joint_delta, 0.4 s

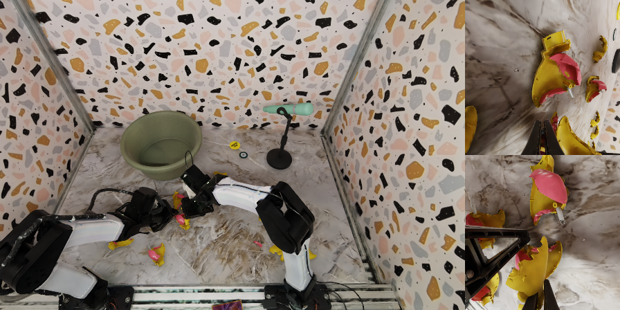R joints 49 110 76 -33 -15 30, 256 50 59, 6 45 -89, 39 -83 -39, 5. L joints -29 84 26 11 11 -68, 276 109 30, 49 -50 -71, 36 -62 70, 3. Camera -161 -72 876, 65 -4 -76, -2 -100 3

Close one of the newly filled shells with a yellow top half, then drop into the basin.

R504509498521505507497 L502502500496503505497
